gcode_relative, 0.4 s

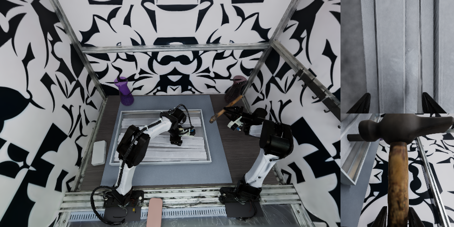R 433 -285 180, 46 89 0, 2 -1 100, 25. L 311 -4 47, -3 -33 -94, -100 10 0, 64. Camera -101 72 880, 60 -2 -80, -3 -100 0

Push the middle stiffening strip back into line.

T1 G91 G1 X0.0 Y0.0 Z0.0 A0.0 B0.0 C0.0 S0.0
T2 G91 G1 X0.3 Y-0.5 Z-10.0 A-0.1 B-0.1 C0.0 S64.3
